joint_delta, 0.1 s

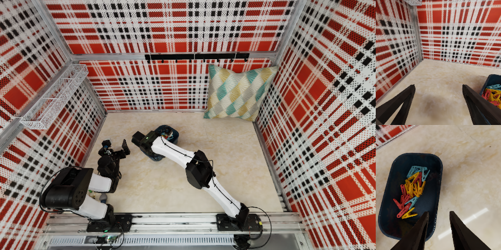R joints 57 140 135 -77 35 87, 353 61 116, 53 -22 -82, -51 -86 -10, 36. L joints -1 89 11 76 -14 -2, 365 332 149, 98 21 -5, 21 -98 3, 87. Camera -124 -75 889, 64 0 -77, 0 -100 -1

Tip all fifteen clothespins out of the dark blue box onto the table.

R496512505505502517499
